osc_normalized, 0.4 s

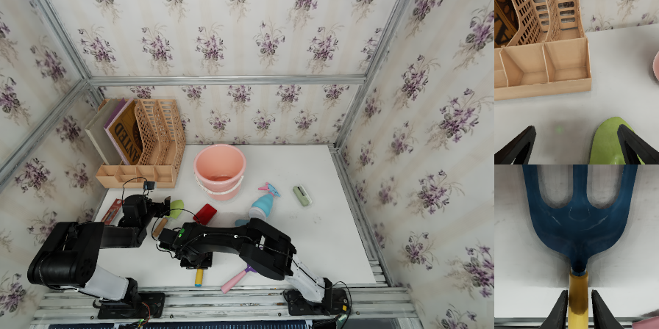R 125 96 22, 0 0 -100, -1 -100 0, 24. L 376 296 76, 89 -2 -46, -7 -99 -9, 89. Camera -128 -61 875, 65 -2 -76, -2 -100 1

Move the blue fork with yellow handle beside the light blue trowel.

[-0.001, -0.007, 0.135, 0.000, 0.000, 0.002, 1.00, 0.000, 0.000, 0.000, 0.000, 0.000, 0.000, -1.00]
